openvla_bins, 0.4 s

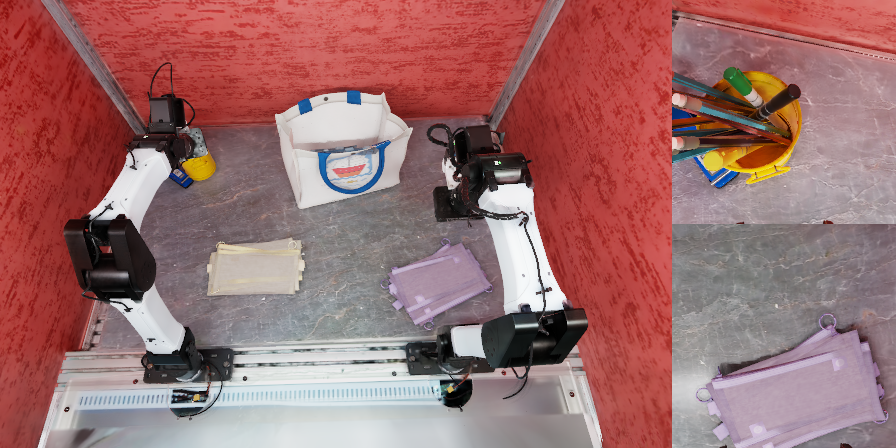R 245 -25 794, -1 23 97, 100 -6 2, 47. L -375 -204 936, -18 -24 95, 96 -24 12, 34. Camera 934, -1 -47 -88

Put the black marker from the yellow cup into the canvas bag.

128 128 128 128 127 127 128 128 128 128 128 128 128 90
